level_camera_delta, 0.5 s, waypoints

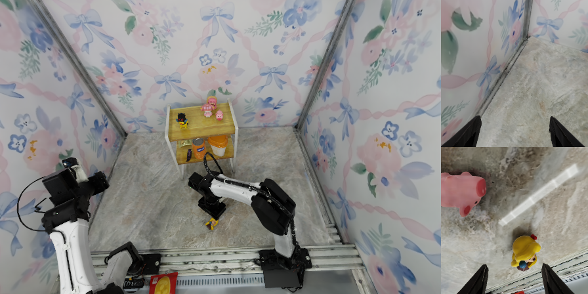R -67 829 275, -7 98 -17, 78 -5 -63, 57. L -513 611 338, -36 57 74, 90 0 44, 77. Camera 892, -3 78 62, 100 3 0

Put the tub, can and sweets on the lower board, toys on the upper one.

R507501489495501496501 L500500500500500500499
